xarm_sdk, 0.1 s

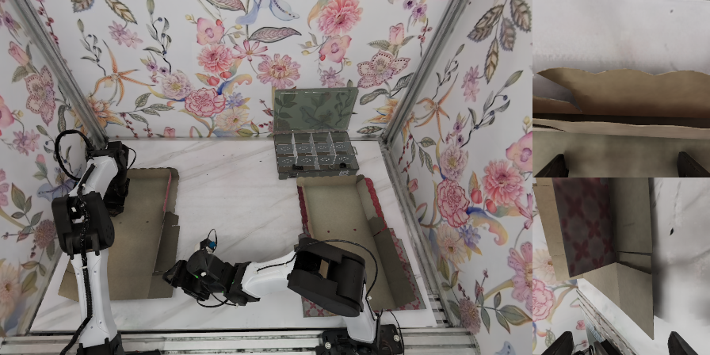R 191 169 69, 25 79 -56, -16 -54 -83, 69. L 495 406 19, 1 37 -93, 100 0 1, 80. Camera -108 -28 900, 60 -8 -79, -11 -99 2
right.set_servo_cartesian([190.7, 169.5, 69.0, -124.2, -0.8, -17.2])
right.set_gripper_position(624)
left.set_servo_cartesian([494.8, 405.6, 18.7, 179.3, -21.5, 90.2])
left.set_gripper_position(716)

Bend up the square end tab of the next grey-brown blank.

right.set_servo_cartesian([178.2, 169.5, 51.6, -126.2, -0.3, -17.3])
right.set_gripper_position(631)
left.set_servo_cartesian([492.1, 404.7, 11.0, 180.1, -20.3, 90.0])
left.set_gripper_position(721)
